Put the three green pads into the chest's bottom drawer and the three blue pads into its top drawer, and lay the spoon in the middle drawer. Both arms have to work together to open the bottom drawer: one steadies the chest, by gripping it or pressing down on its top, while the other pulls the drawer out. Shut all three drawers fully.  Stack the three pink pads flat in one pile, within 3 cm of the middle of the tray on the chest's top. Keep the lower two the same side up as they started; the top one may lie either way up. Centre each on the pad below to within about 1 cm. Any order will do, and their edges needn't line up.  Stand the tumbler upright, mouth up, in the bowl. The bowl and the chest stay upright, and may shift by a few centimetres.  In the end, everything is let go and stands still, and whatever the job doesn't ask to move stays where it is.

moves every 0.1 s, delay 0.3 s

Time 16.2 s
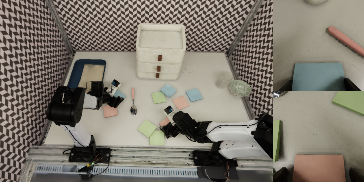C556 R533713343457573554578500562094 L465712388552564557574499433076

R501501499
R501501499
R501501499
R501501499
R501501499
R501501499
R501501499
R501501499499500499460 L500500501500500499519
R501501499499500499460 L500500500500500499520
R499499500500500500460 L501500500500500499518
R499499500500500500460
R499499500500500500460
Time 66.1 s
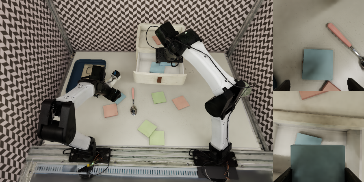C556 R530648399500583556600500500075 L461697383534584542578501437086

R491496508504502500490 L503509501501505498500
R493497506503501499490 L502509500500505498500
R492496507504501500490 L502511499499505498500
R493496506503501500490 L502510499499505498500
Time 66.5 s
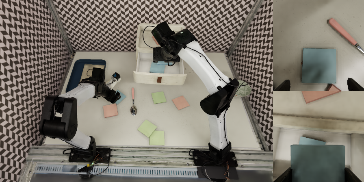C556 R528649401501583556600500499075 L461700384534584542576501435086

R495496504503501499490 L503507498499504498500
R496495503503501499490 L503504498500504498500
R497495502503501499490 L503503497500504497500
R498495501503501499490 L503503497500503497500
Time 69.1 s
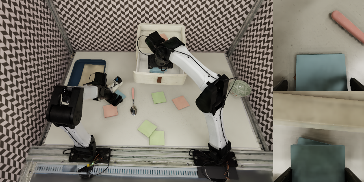C556 R523666405503587549600497499075 L463712387539583540573499432093

R505510498496500502490 L501503498
R504504498497500502490 L500503498
R504504498497500502490 L500502499
R505502498
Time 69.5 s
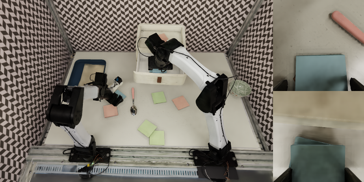C556 R524668405503588547600498498075 L463713386538583541574499432093

R505502498
R505502498
R505502498
R505502498
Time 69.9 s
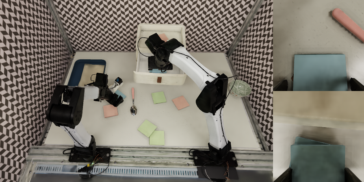C556 R523669405502588547600498498075 L463713386537583541575500433093

R503500498
R503500497
R503500497
R503500497
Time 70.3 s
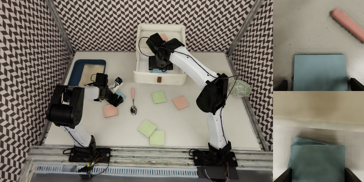C556 R524669405501589546600500498075 L463713386537583541575500433093

R503500497
R503500497
R503500497
R502500497
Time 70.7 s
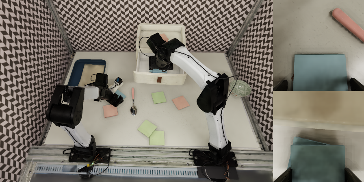C556 R524669405500589546600501498075 L463713386537583541575500433093

R502500498
hold
hold
hold
hold
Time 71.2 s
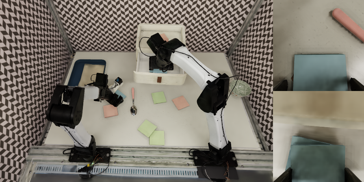C556 R524670404501589545600500498075 L463713386537583541575500433093

hold
R500499500501500500514 L500499500499500500460
R500499500501500500511 L500500500499500500460
R500500500501500500510 L500500500499500500460
R498498502 L500500500500500500460
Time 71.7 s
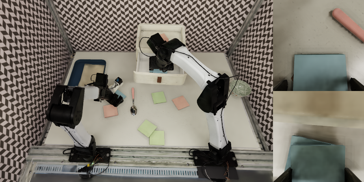C556 R525670404501589545600500498075 L463713386537583541575500433076

R497498502 L500499500500500500460
R497498502 L500499500500500500460
R501486500503500499500 L498491493496499501490
R505473499505501497500 L496483486492498501490
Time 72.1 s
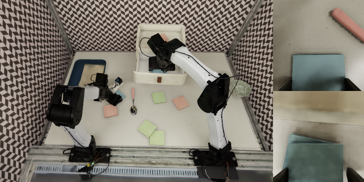C556 R525670404502590544600499498085 L463713386537583541575500433075

R505460500508500498500 L495466479492494501490
R503451503510500499500 L495451476495490500490
R500452500512498501500 L495439473498487500490
R499453496514496503500 L496436471499485500490
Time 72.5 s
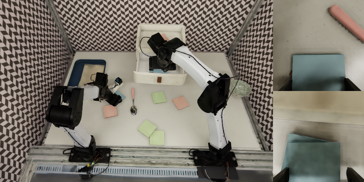C556 R526667404503589545600498497085 L462712384536586537575497434075

R504465483512494502500 L496444474498485501490
R508468475512493503500 L496452477498486501490
R509469473513493503500 L495459480497486502490
R509473474514494504500 L497460483499487502490
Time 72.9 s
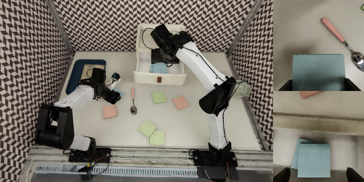C556 R529653402501584555600500499085 L463690376533584542581497442075

R510480474513494504500 L500456487501487502490
R511487473512494503500 L501453491503487501490
R504488485510495503500 L498465495502489501490
R503491487510495503500 L501466499503489501490
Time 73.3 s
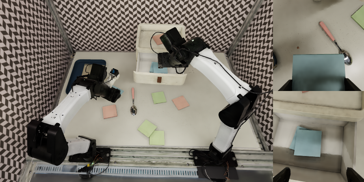C556 R535647389496579561600501506085 L464678370529585544586497449075

R505497486510495503500 L505465502503490501490
R510504478509494503500 L511457505505490500490
R505497485509495503500 L506466507505491500490
R503497490510495505500 L508471509504490500490
